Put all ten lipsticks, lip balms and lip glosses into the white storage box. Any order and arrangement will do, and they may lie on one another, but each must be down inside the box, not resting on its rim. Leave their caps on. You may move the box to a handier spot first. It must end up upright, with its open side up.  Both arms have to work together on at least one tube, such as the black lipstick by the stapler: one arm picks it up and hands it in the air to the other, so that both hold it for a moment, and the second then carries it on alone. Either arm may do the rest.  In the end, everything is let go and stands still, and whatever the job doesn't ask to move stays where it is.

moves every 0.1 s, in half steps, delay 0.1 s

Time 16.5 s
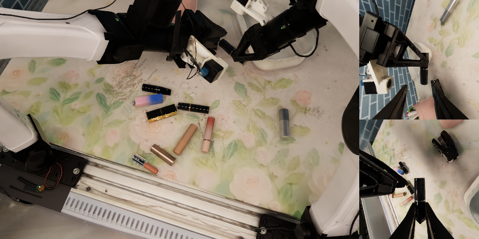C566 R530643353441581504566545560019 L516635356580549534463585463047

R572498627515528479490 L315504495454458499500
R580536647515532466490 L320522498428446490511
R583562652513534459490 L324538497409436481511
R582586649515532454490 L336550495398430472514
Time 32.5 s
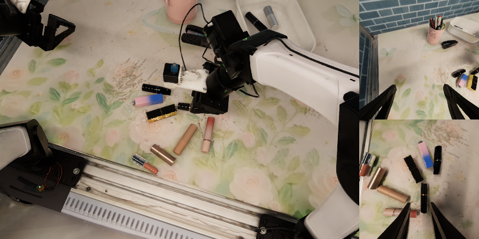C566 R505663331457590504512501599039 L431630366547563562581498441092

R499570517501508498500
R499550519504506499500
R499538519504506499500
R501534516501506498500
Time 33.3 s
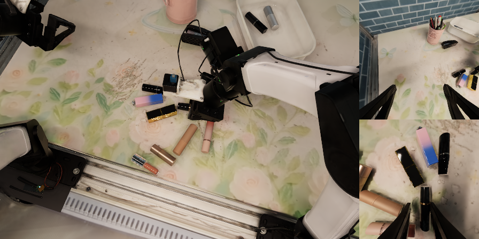C566 R505672331456590506512500599039 L431630366547563562581498441092

R506530507497506497500
R506528505496506495500
R506526505496506495500
R506524507496506495500
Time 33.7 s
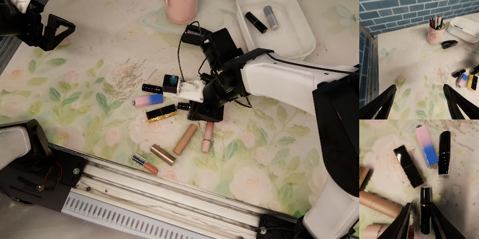C566 R505673332456589506512500599039 L431630366547563562581498441092

R506524505496506495500
R506520505499504496500
R506512507
R506512505
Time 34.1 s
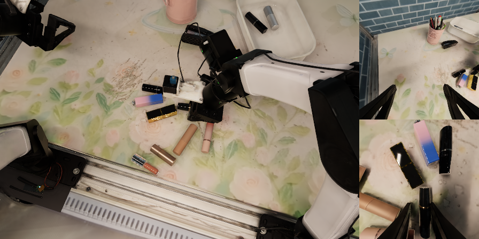C566 R505675332456590506514501599039 L431630366547563562581498441092

R507510502
R507512502
R504508501499502498462
R502504501499502498462
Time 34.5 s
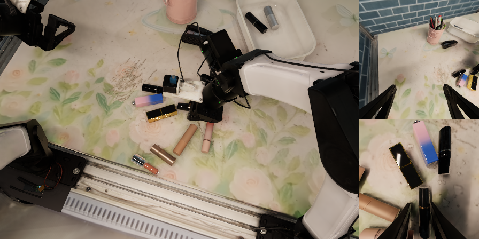C566 R504675332456590506514500599029 L431630366547563562581498441092

R504502499499500498482
R502500499502500499482
R505470503501502498482
R506440507
R523392527503516497490
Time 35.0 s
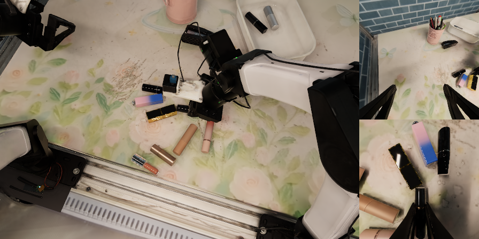C566 R505674332457590506515501599019 L431630366547563562581498441092

R533348548507528496490
R557334577511544497490
R579344597511556495490
R603386605505566490490
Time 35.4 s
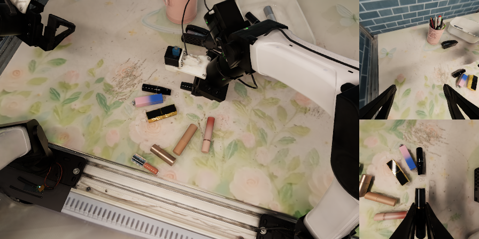C566 R508657342460590515528496596019 L431630366547563562581498441092

R611414606502570487490
R613448612500572487490
R615470618500572487490
R618488621502572487490
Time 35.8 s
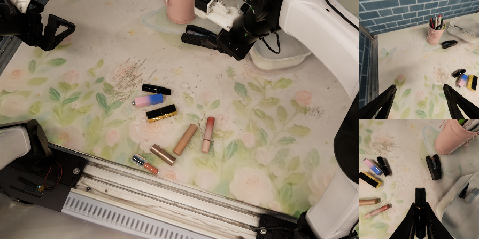C566 R523644362472591532559490580019 L431630366547563562581498441092

R617490626507570488490
R615500626509568489490
R614508629511566488490
R611526625512562490490
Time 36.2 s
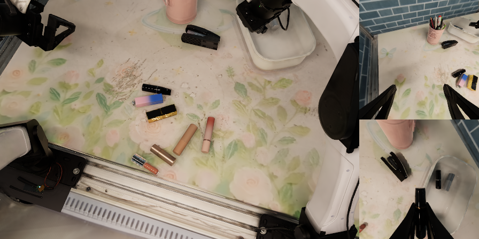C566 R538646380488591539580485559019 L431630366547563562581498441092

R610538622512556490490
R598554604510548491490
R588562592510542493490
R568562565508530493490
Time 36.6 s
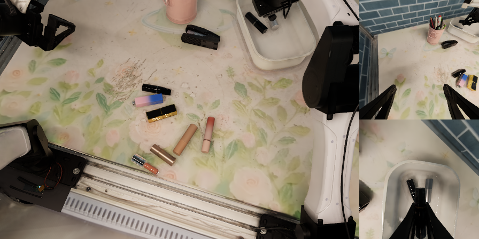C566 R555659401506590543593479531019 L431630366547563562581498441092

R550556550509520495490
R532536536510512497490
R524526530510508499490
R520524519506506500514
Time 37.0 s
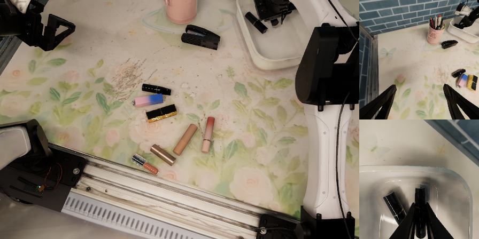C566 R560669408512589544595477522019 L431630366547563562581498441092

R520522511504504499511
R518524505500504500510
R517522501
R518520497
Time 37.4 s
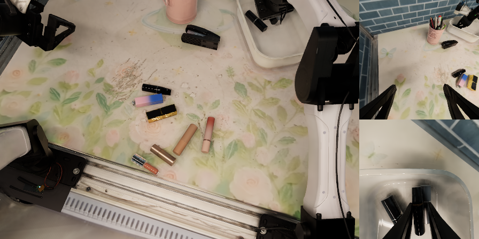C566 R561669410512587547595476521030 L431630366547563562581498441092

R518520497
R516520497
R513520494
R510520493
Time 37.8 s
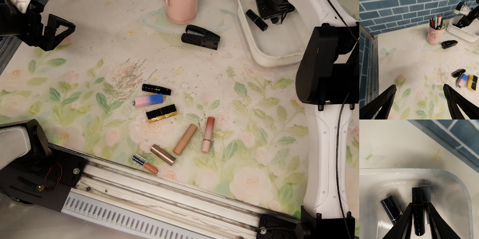C566 R562669411512587548595476520030 L431630366547563562581498441092

R507520489494500500500
R505520488494500500500
R503518489493500498500
R502518487491500498500
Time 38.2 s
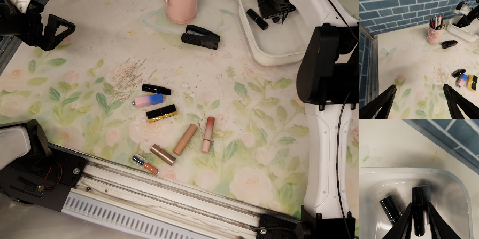C566 R563669411513586549595476519030 L431630366547563562581498441092

R502518485491500498500
R500518485491500498500
R500480487500502500500
R500440492508504500500
R491384476512514505500
R480330460513522509500
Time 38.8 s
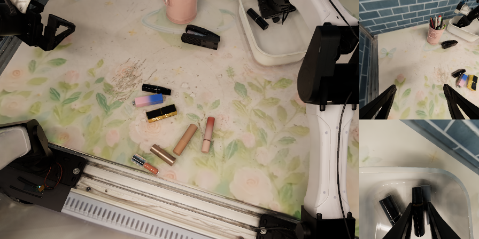C566 R563669411513586550595476517030 L431630366547563562581498441092

R456310417510530512500
R434294390511532516500
R410316362509536516500
R396352349505536515500
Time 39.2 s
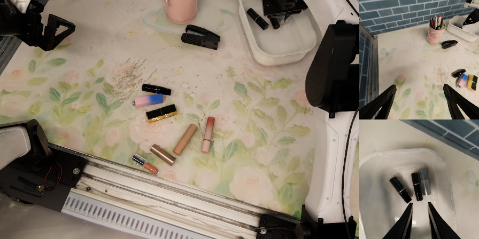C566 R561657398516589542598481503030 L431630366547563562581498441092

R398404341505538515500
R409436337507542515500
R416448339512542513500
R418442351521542515500
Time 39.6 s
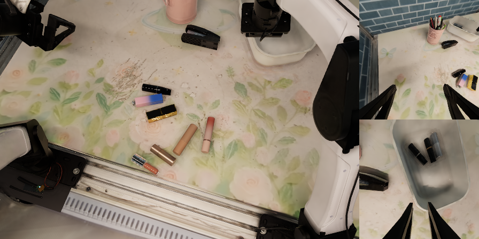C566 R545652371517593532598486488030 L431630366547563562581498441092

R416444360527538515505
R415452363530534516505
R416464367532526515505
R417472368530518516500
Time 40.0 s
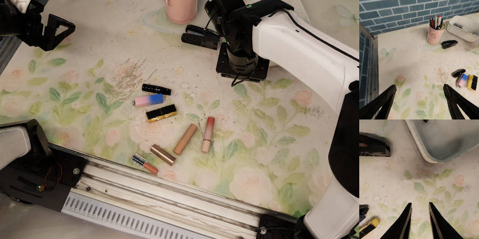C566 R533654344520594528596487474035 L431630366547563562581498441092

R416482373530506516500
R417490377528496517500
R430498406526488517500
R442504434524486516500
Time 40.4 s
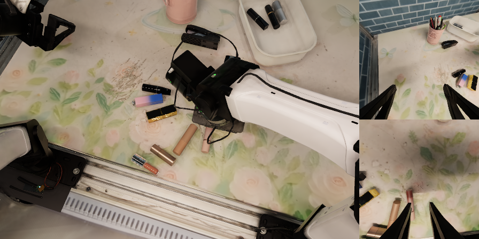C566 R521660319519593531596489476036 L431630366547563562581498441092

R460486479524492516500
R468468503524496516500
R470452517522498516500
R475450516521496515500
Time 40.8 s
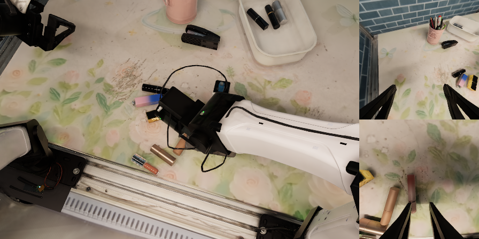C566 R518666311517593533597490479036 L431630366547563562581498441092

R479450513519496513500
R480450510518496511500
R484456509516496510500
R488470508511498507500
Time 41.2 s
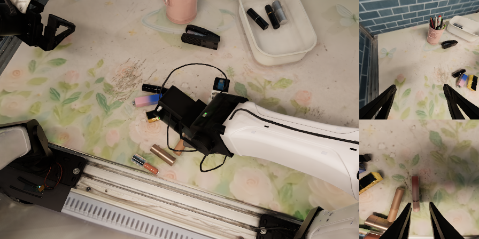C566 R516663312513591538598495479036 L431630366547563562581498441092

R492482507506498505500
R493490504
R495492504
R495494504
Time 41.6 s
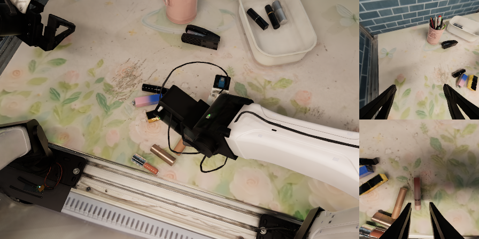C566 R516660313511590541598497479036 L431630366547563562581498441092

R494496502
R496498501
hold
hold
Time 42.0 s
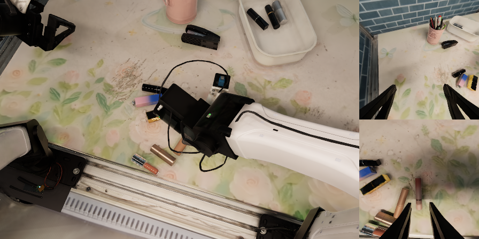C566 R515660313510590542598498479036 L431630366547563562581498441092

hold
hold
R503520510
R508540519498498499500
R510562518
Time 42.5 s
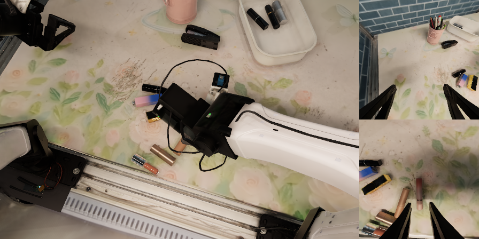C566 R514659314509590543598500480036 L431630366547563562581498441092

R515584508494498495500
R515584500494498495500
R508572498
R504552501
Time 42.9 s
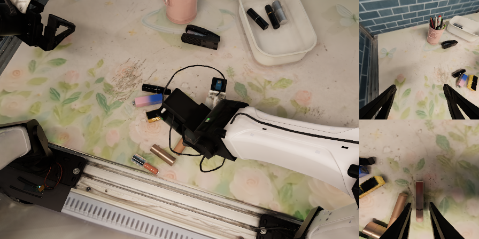C566 R515668316509590543598499482036 L431630366547563562581498441092

R506544500
R510542497495502497500
R515542493493502496500
R516542491492502494494
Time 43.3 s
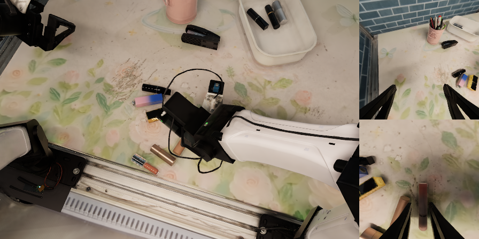C566 R514671317507589545599501483036 L431630366547563562581498441092

R518542490492502494494
R520538490492504494500
R520534490492504494500
R520530490492504494500
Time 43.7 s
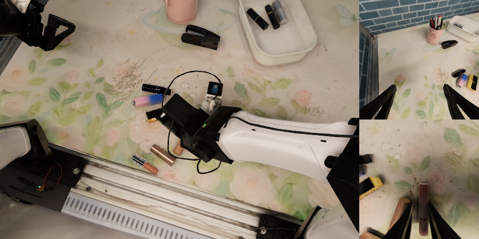C566 R513673317507589545599501483031 L431630366547563562581498441092

R520530490492504494500
R520530490492504494500
R520530490492504494500
R518524490493502496500
R512514492
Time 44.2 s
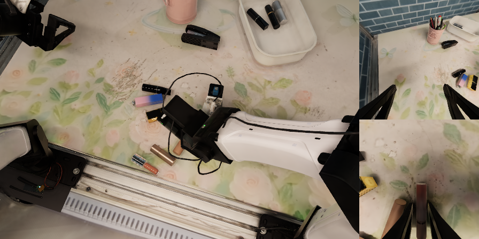C566 R515675317509589544598499482031 L431630366547563562581498441092

R512514492
R512514490495502497500
R512514490495502497500
R508510493495500497470
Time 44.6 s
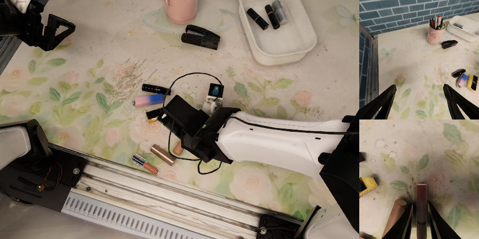C566 R514675317508589544598500482031 L431630366547563562581498441092

R507506494497500497470
R505504494497500497485
R501500498498500499485
R504466501497498497485
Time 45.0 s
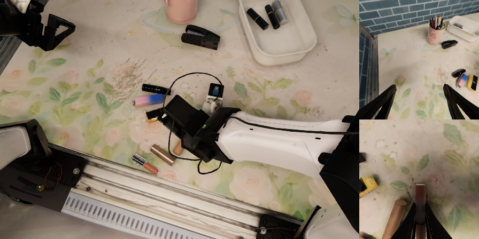C566 R514675317508589544598500482017 L431630366547563562581498441092

R506434505
R520392538492496500490
R532358572489492505490
R556362602485486507490
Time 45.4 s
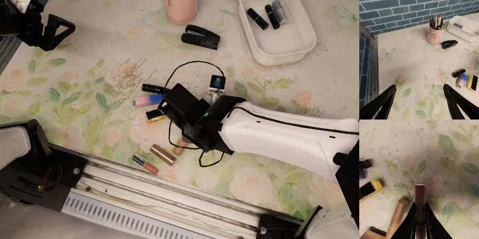C566 R515669318509590542598498482017 L431630366547563562581498441092

R568386609481476506490
R572420608476462505490
R567442611475452507490
R560462618479442513490
